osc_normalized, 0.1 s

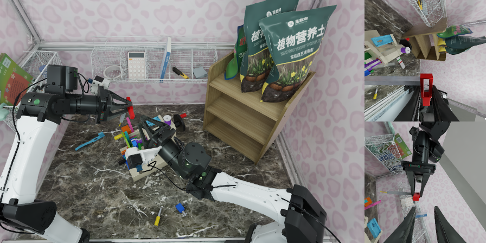R 264 60 412, 64 70 32, -3 -39 92, 35. L 333 117 413, 33 -84 -42, 5 -43 90, 19. Camera -122 -55 879, 64 0 -77, -1 -100 -1

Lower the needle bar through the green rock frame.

[0.000, 0.000, 0.000, 0.000, 0.000, 0.000, 0.25, 0.000, 0.003, -0.003, 0.000, 0.000, 0.000, 1.00]
